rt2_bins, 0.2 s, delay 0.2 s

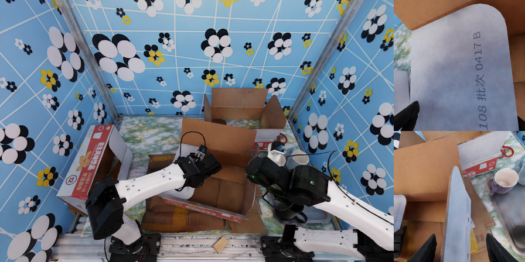R 201 -162 295, 72 1 -69, -19 -96 -21, 60. L 266 100 171, 63 17 -75, -25 -88 -41, 92. Camera -124 62 886, 64 1 -76, 2 -100 1

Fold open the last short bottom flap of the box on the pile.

0 128 128 128 128 127 128 89 131 139 145 100 131 124 42
